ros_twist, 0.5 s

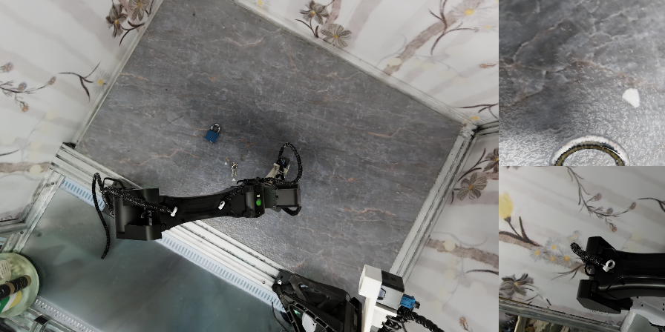R 127 -106 520, 20 97 -16, 39 -23 -89, 44. L 240 -61 54, 16 -26 -95, 3 -96 27, 31. Camera 234 31 920, 5 2 -100, 48 -87 1

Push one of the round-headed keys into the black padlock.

right_twist: {linear: {x: 0.000, y: 0.000, z: 0.000}, angular: {x: 0.00, y: 0.00, z: 0.00}}
right_gripper: {position: 0.044}
left_twist: {linear: {x: 0.027, y: 0.005, z: -0.033}, angular: {x: 0.16, y: 0.21, z: 0.05}}
left_gripper: {position: 0.019}
